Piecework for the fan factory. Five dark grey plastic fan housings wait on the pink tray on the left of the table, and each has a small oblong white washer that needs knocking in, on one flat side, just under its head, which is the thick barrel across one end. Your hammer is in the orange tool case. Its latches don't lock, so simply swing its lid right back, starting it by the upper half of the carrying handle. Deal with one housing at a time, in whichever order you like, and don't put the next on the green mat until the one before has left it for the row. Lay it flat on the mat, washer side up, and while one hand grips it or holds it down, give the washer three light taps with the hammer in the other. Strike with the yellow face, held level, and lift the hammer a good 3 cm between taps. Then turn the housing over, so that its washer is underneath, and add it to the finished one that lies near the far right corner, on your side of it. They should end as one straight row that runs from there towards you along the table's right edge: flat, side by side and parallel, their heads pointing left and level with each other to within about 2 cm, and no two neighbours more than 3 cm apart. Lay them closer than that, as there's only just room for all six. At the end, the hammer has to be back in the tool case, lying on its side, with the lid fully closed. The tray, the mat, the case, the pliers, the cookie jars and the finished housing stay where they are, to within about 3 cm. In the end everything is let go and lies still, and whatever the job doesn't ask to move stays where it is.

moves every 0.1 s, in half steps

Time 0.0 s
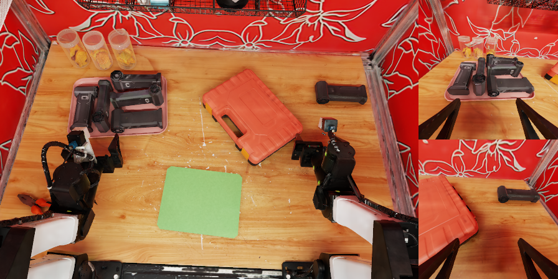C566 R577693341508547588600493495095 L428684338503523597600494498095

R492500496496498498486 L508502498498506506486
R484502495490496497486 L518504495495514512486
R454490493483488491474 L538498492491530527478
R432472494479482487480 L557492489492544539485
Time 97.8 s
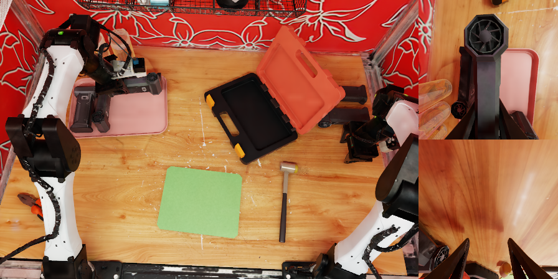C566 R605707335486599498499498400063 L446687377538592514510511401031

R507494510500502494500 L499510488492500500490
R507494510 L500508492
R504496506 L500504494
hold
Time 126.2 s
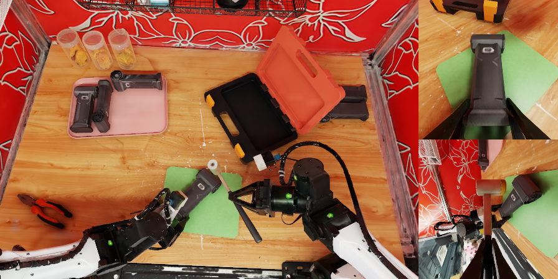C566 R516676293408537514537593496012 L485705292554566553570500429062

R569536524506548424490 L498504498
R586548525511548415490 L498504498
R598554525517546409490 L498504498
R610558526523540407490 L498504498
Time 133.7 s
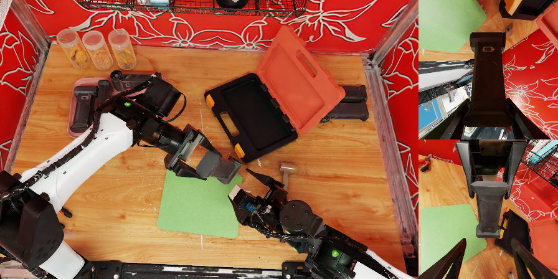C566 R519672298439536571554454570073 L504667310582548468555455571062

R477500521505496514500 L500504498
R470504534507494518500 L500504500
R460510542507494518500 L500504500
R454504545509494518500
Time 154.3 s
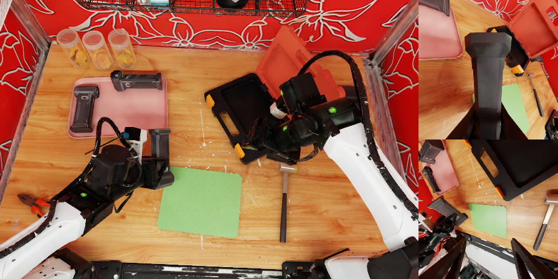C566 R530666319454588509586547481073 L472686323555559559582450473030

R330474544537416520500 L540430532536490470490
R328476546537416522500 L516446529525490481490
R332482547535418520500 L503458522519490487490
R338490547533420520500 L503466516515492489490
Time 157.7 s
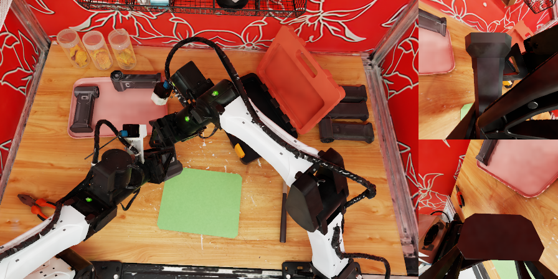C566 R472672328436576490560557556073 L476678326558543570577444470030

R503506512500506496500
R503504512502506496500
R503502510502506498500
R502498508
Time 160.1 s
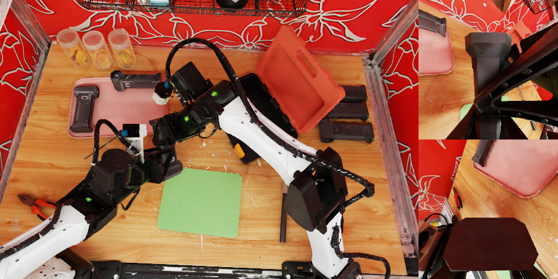C566 R472674329437578492562556555052 L476678326558542570577444470030

R500496498500500500460
R500494498500500502460
R500494498500500502460
R500494498500500502460
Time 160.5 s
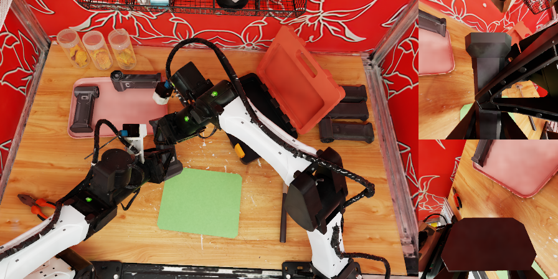C566 R473674329438578493563555555049 L476678326558542570577444470030

R498496498
R498496498
R498496500
R498496500
R498496500 L498502500500500500524
R498496500 L498502500500500500524
R498496500 L491502490498502502521
R498496500 L485506479
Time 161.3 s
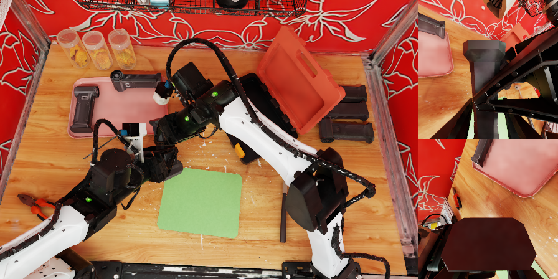C566 R473674329438578493563555555049 L476676326558541570577444469052

R498496498 L464502460492500506506
R500496498500498500490 L441508445489498513506
R508502492502490496490 L405518441485488521514
R515508485506484492490 L379534443480482529511
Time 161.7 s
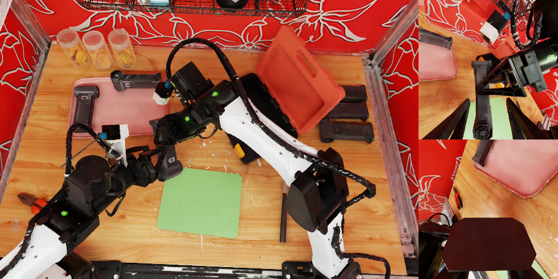C566 R473674329438578492562556555049 L467664321556533576576444468065

R530518466513466479490 L353558458474468538518
R543524451519452473490 L340578469469458546513
R554530435526434462490 L338596477467450550508
R562534428532422456490 L341602481467446552500
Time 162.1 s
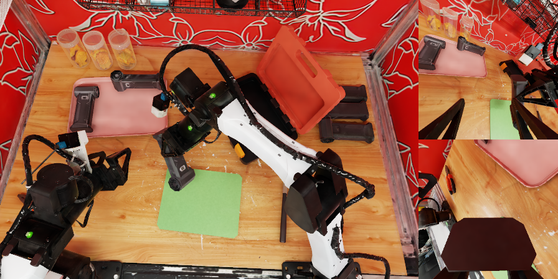C566 R477677323447583486556548568049 L446665319534541584587453487081

R564534426535416452490 L361608484469446550500
R564536430535414450490 L379618483469448548500
R563538438535414448490 L415616479470462538500
R561536444535414446490 L439602479474470530500
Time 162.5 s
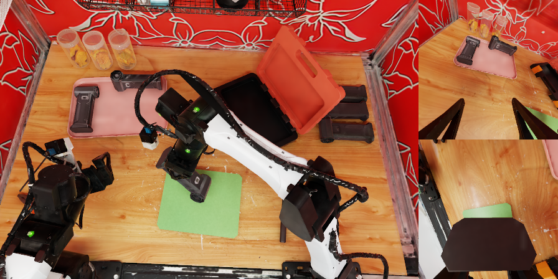C566 R482682310473595484526523594049 L428678319502554584595472516081

R557538453535414446490 L461568484481482519500
R556540457535414444490 L475546487487490513500
R550544463535414442490 L483536487488494509500
R548548469535414438490 L487536487488496509500
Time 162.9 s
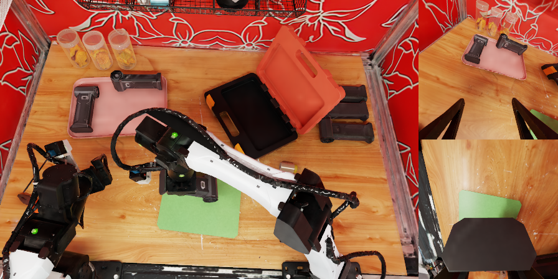C566 R484685302493600494493506600049 L425680319496555583595476521081

R545552473534416434490 L489538487488498509500
R541558480534416432490 L489538487488498507500
R537566486532420430490 L491534486488498507500
R534566492532424430490 L495524490490500505500
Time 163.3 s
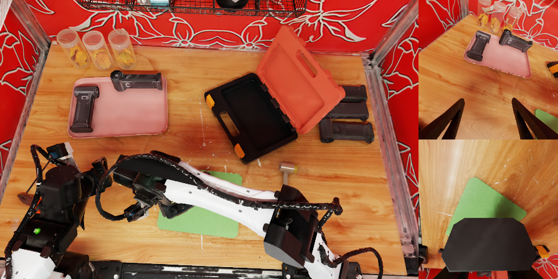C566 R483690294512598515450493586049 L424683318493558582595479523081

R532556498527438438490 L496514492494500502500
R532544504523450445490 L498510494
R537532512516468455490 L500508494
R539526516512480461490 L500504496
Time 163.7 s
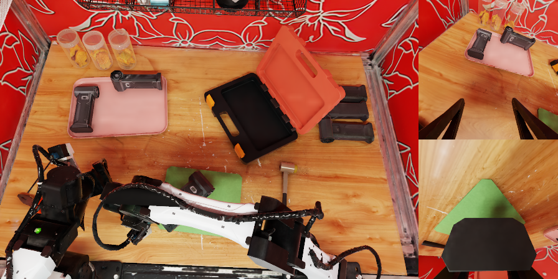C566 R482694291520594526432493573049 L424684318493559581595480523081

R539522516508486467490
R539520514506490470490
R539520512506492470490
R539520512506492470490
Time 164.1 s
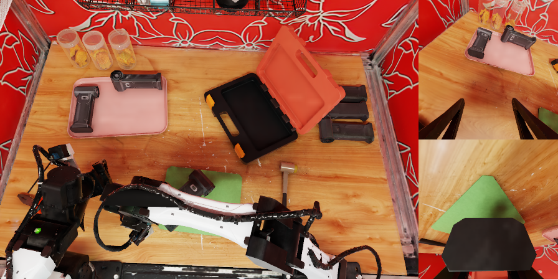C566 R483695292521593529430494571049 L424685317493560580595480523081

R535518510505494474490
R528510506503496480490
R518500503503498488490
R510496501502498494490
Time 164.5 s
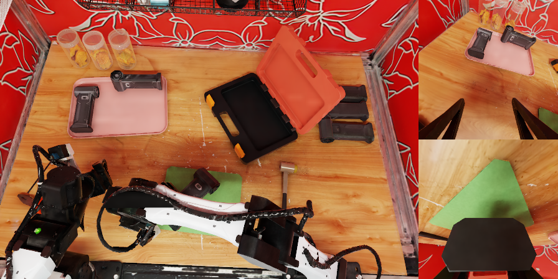C566 R487697293531590531428500569049 L424685317493559580595480523081

R504498502
R502500500
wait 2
R498510500
R496520500
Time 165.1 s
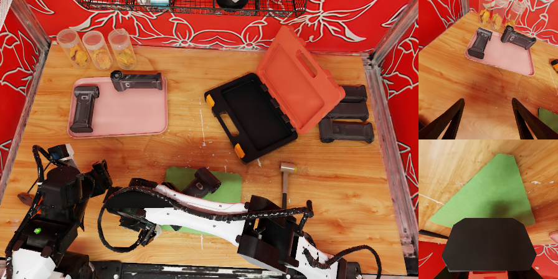C566 R487697293532589532428501569049 L424685317493559580595480523081

R496538502
R494554502502500504490
R492556502
R490552505
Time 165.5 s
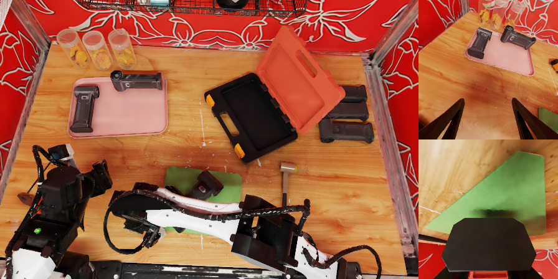C566 R489704292534589531428503569049 L424685317493559580595480523081

R486534507502500506490
R486522505502500506490
R488514505502500506520
R492510502502500504520
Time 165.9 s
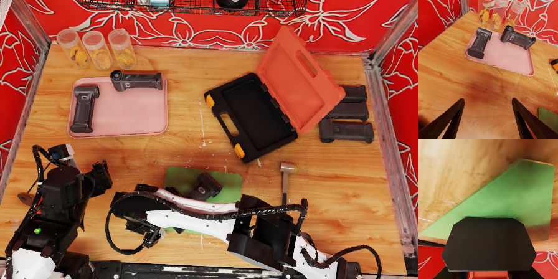C566 R489706293533589532427502569059 L424685317493559580595480523081

R490500501502502504518
R490488495
R489462491500508508500
R487438489503514512500
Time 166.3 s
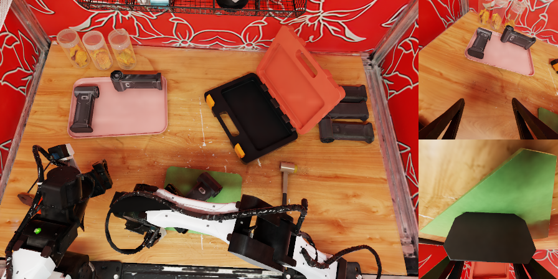C566 R489705293534588533428502569068 L424685317493559580595480523081

R499424488507530524494
R513416487512544533494 L498500500
R537424490519560545492 L512498495498506502500
R554440495521572553495 L526498493498512504500
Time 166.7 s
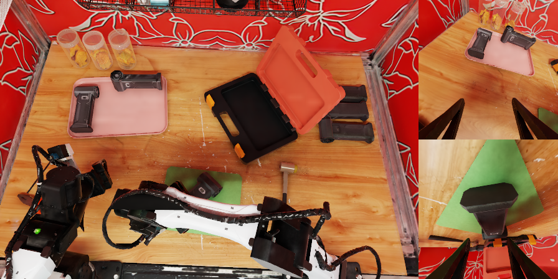C566 R491695292531589534438492578060 L424685317493559580595480523081

R560462499523580557494 L565494480496530508500
R552476507526586563500 L595490471497546512500
R545482512528586567494 L619488451497562516500
R541484512528586569495 L629486441499568518500
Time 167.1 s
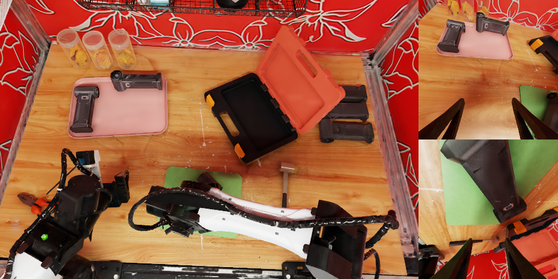C566 R506691291526590534473473592053 L440685313511561578598483499081

R539482514530586568493 L628494423503574520500
R539482518532588568495 L621502413507576520500
R541484518532588566494 L603518404511574519500
R543486520534588566500 L588538397511570519500
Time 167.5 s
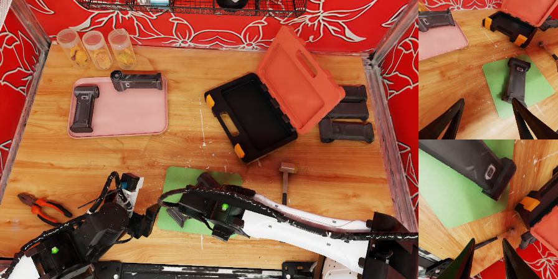C566 R518690292518591538518459589045 L464686297542562566588489454081

R545488520534586566495 L563548408511560519500
R547488521534586566500 L550540425513550513500
R547488521534586568500 L528518462510526505500
R547488523536586568500 L513504489510510503500
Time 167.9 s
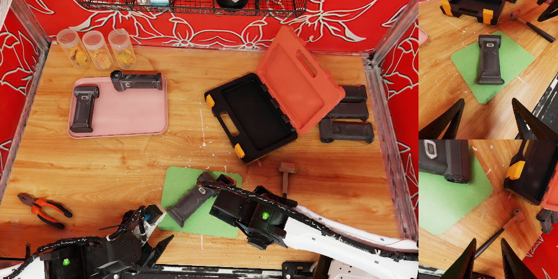C566 R533689292513588545564457564041 L474695281557565551568497427081

R547490523536586566500 L506492506508500500500
R549492525536588566500 L502490508508498500500
R549496525536586566500 L502492508506498502500
R553500525536586564500 L500494506506500502500
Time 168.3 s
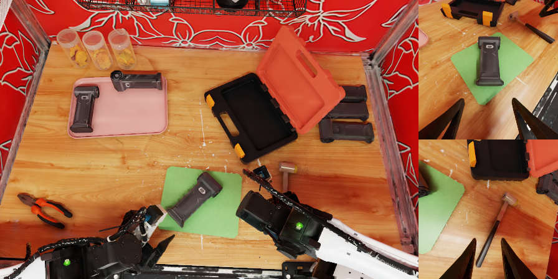C566 R545690294513584553591469526041 L474695281556564552569498427081

R547504523533578560500 L500494506
R541506524533572556500 L502492504
R523504523529554546500 L502494502
R509502522524540537500 L502494502
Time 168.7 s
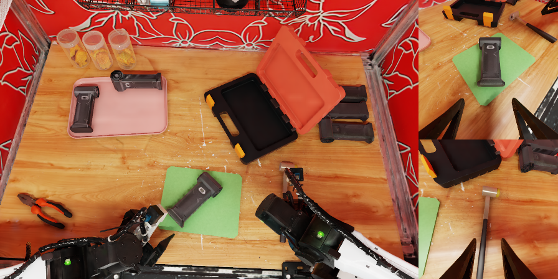C566 R555693294516581557599485494041 L474694282556564553569500427081

R493494520520524529500 L502496500
R487492521515516523500 L502496500
R485488519513510519500 L502496500
R483488519513508517500 L502496500
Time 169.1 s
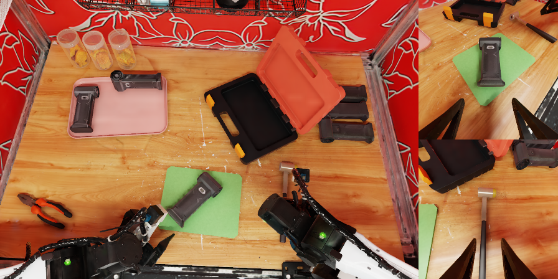C566 R556694295516580558599489488041 L474694282556564553569500427081

R483488517513508515500 L502496500
R483488517513506515500 L502496498
R485490515511506513500 L502498500
R489492511507504510500
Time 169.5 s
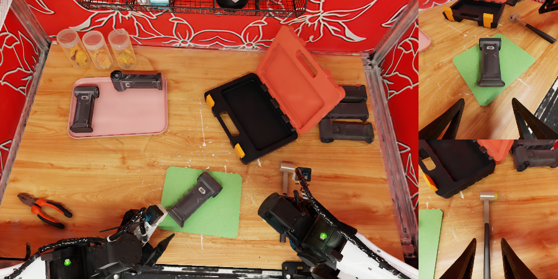C566 R554692296514578561599495484041 L475694282556563553569500427081

R492496506504502506500
R496498502
hold
hold
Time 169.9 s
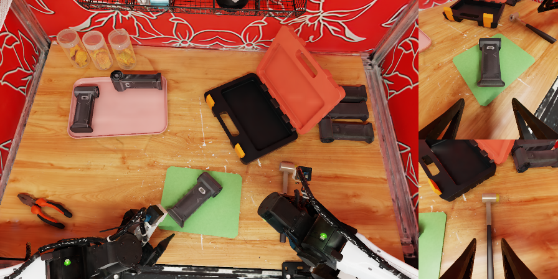C566 R554692297512578562599497483041 L475694282556563553569500427081

hold
R500510504500498500500 L510500501500500498500
R497518510500496502500 L516502505500500496500
R497538518 L529512514502500494500
R493554526502494502500 L539520520502500492500
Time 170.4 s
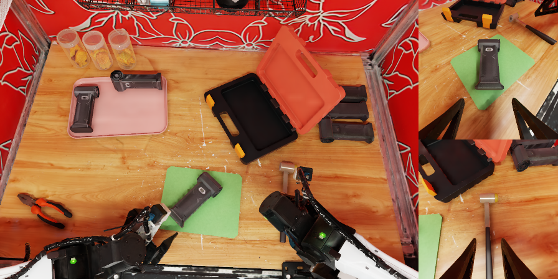C566 R555696298514577563598498481041 L477695283556563553569500427081

R491566523500492502500 L544532528502500494500
R487566521498490504500 L542542530
R481546517500490506500 L536540528502502494500
R479530513500490508500 L529532524502502492500
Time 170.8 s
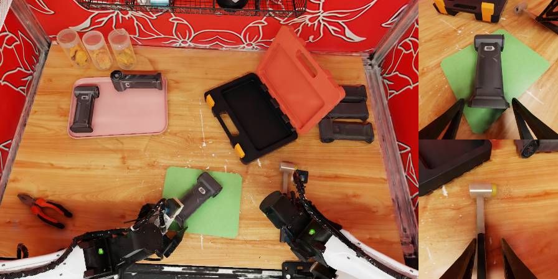C566 R558706299517578560598494481041 L482702287553566554570502429081

R477514511502490508500 L521520517502502492500
R482510507500492506500 L513514511502502494500
R486508503498494504500 L504512502
R488506501496494504500 L496510498
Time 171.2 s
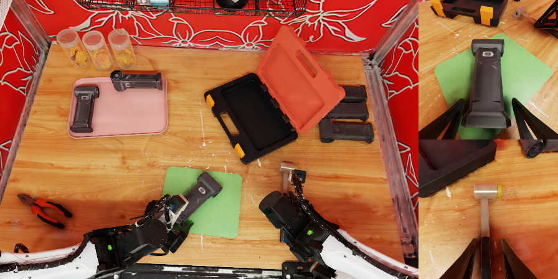C566 R556708301514577563598497482041 L486704290556563555570500429081

R490506499496494502500 L492512496
R492506496496494502500 L488516495
R492506496496494502500 L488516495
R494506496496494500500 L486518495496502504500
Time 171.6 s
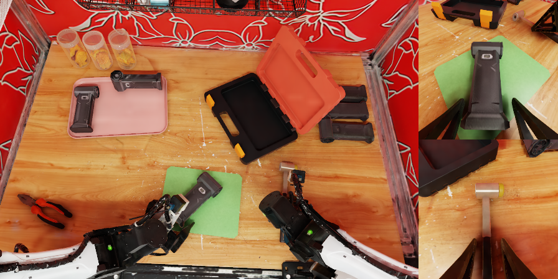C566 R555708301513577562599497484041 L486703290557562555570499428081

R494504498 L486518495496502504500
L490514497
L496506496
hold
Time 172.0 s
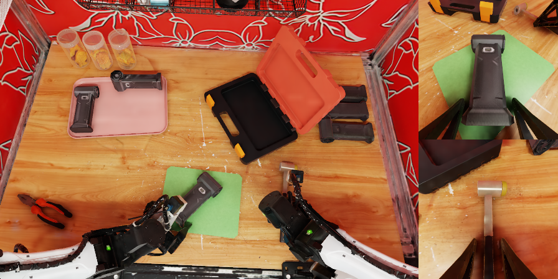C566 R555709301512578562599497485041 L485705290556564553569500428081

hold
hold
R500498500500500500460 L500500500500500500460
R500498500500500500460 L500500500500500500460
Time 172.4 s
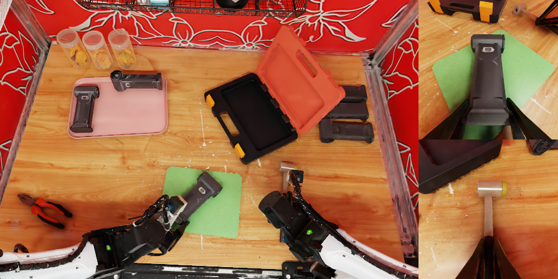C566 R555709301512578562599497485015 L485705290556564553569500428063

R500498500500500500482 L500500500500500500460
R500498500500500500489 L500500500500498500460
R500498500500500500489 L500500500500498500460
R500498500500500500489 L500500500500498500460
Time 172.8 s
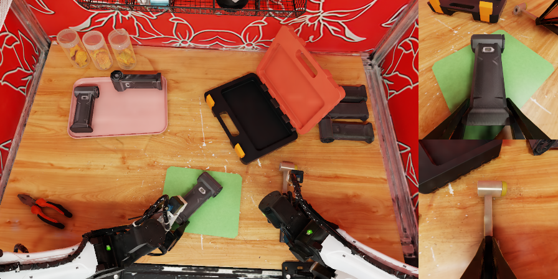C566 R555709301512578562599497485012 L485705290556564553569500428062

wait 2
R502492498498500500490
R504486496498500498490
R500460496496500500490 L498502502500498502490
R496434498496500502490 L498502502498498502490
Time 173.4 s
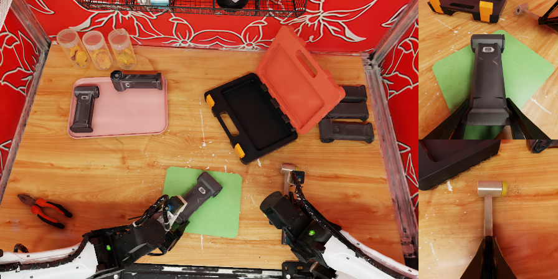C566 R555707299511580559599496487012 L485705290556564553569500428062

R468400508495500520490 L498504502496498504490
R445378515494500536490 L498506502494500506490
R415386517489498557490 L498508500494500506490
R393402514484496573490 L498508498494500508490
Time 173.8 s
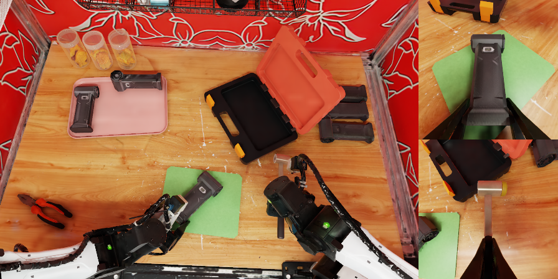C566 R547690301495583556598514488012 L485705290555564553569500428062

R378428509479490583490 L498508498494500506490
R368438509477486591490 L496508498494502506490
R362434510479480597490 L496508496494502506490
R354418512486476603490 L496508496494502506490
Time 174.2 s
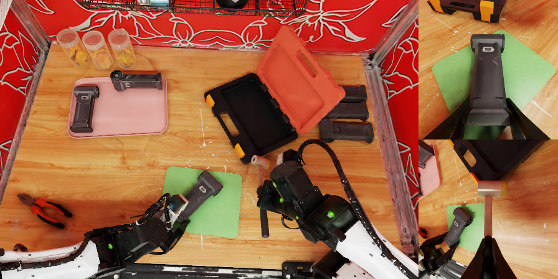C566 R535687300467585542590542486012 L485705290555565553570500428062

R358402512492468607490 L496508496496502506490
R366394506494462607490 L496508494496502504490
R385398490496454602490 L494510494
R400400476498446600490 L496508494
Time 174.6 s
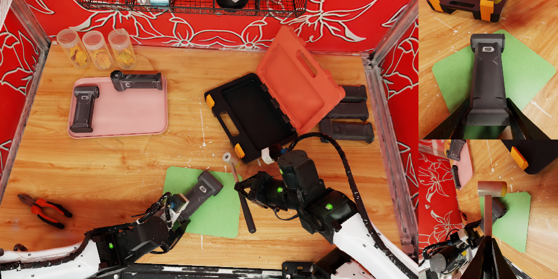C566 R519680300426562526561578487012 L485705290554565553570500428062

R424406462503440596490 L496508494
R441410453509436592490 L494508496
R463430448514438579490 L494508496
R477448447520440569490 L494508496
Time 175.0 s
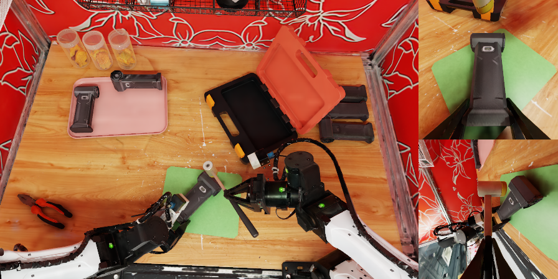C566 R513679294406533505533594489012 L485705290554566552570499428062

R487468453521450557490 L496506498
R496480460523456547490 L496506498
R498478470524466535490 L496506498
R499472480526474529490 L496506498
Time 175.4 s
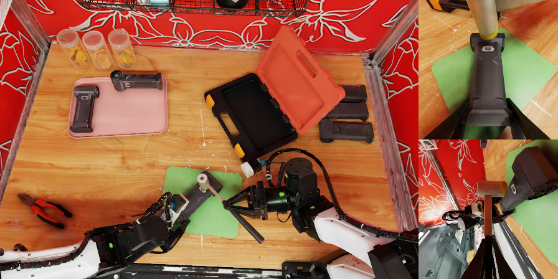C566 R513683290402519491519598490012 L485705290554566552570499428062

R497464486525482523490 L496506498
R499468486521484519490 L496506498
R499470488517488515490 L496504498
R499474490515488513490 L496504498
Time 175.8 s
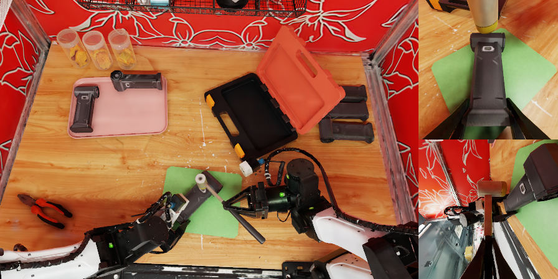C566 R513681289402515489515599495012 L485705290554566552570499428062

R500478492513490511490 L496504498
R500478492511490509490 L496504498
R500480492511492509490 L496504498
R500484496508494508490 L496504498
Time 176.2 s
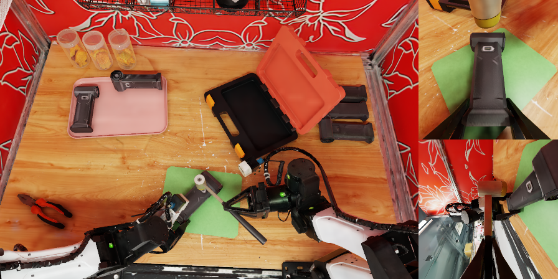C566 R512680288402512485512599499012 L485706290554566552570499428062

R500488498506498506490 L496504498
L498504498
L498504498
R500504502 L498504498
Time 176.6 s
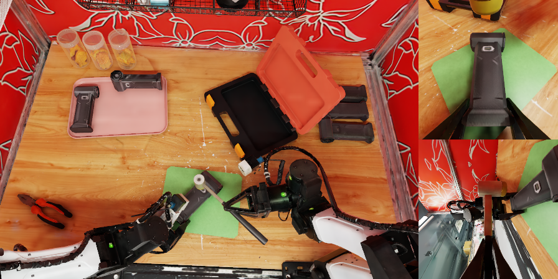C566 R513678288402510485509600501012 L485706290554566552570499428062

R500504502 L498504498
R500504502 L498504498
R500504502 L498504498
R500504502 L498504498
R500504502 L498504498
L498504498
L498504498
L498504498
L498504498
L498504498
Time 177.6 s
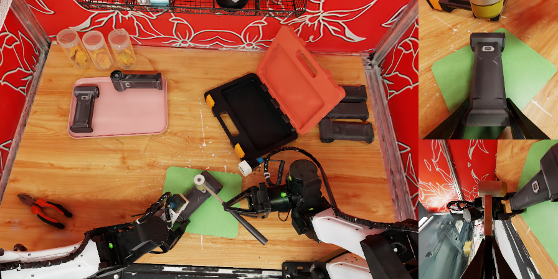C566 R513679288402510485510600501012 L485706290554566552570499428062

L498504498
L498504498
L498502498
L498502498
R500528502508498502490
R502556504514498503490
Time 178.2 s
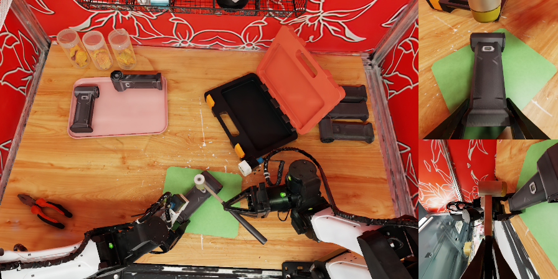C566 R512680288402510485510599501012 L485706290554566552570499428062

R504588502510498501490
R504590498510498503490
R500516498512496505490
R500466496496502498490
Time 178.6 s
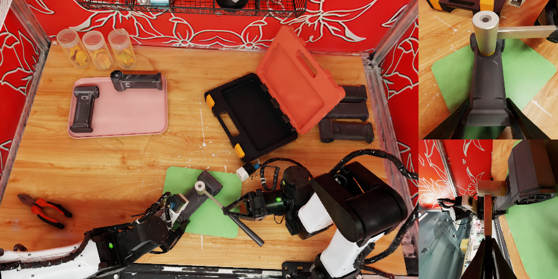C566 R513693288402509483508600505012 L485706290554566552570499428062

R500422498490504495490
R500400498498502498490
R498470500498500498490
R498542504496500498490
